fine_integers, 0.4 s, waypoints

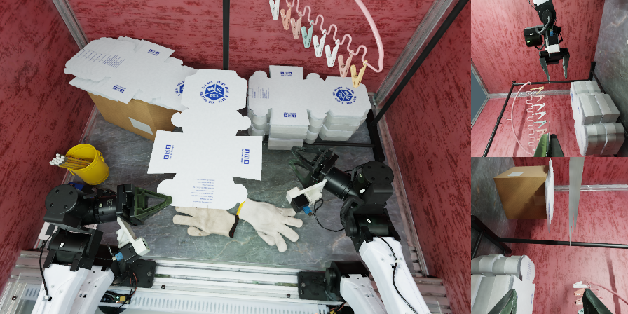R 259 -156 274, 60 80 -9, 5 7 100, 53. L 120 135 288, 21 -98 2, 7 -1 -100, 2. Camera -88 -23 853, 50 2 -86, 6 -100 1
25894,-15602,27363,6463,19426,17821,5306,12023,13464,28819,-1485,20681,-20963,167

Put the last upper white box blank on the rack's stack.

22644,-14669,28482,3099,20302,20157,5386,12160,11632,27337,-1027,21618,-21651,0
